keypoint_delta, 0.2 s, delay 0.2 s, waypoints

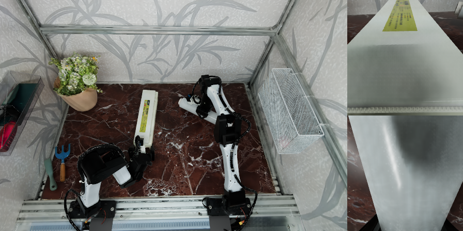R 197 935 620, 2 100 -2, 53 0 85, 60. L -131 968 435, 6 36 93, 100 0 -6, 84. Camera 991, 2 84 54, 100 -3 0

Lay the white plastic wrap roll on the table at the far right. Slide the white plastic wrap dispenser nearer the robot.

R566486521537502551462495493 L500500501460500502541499497
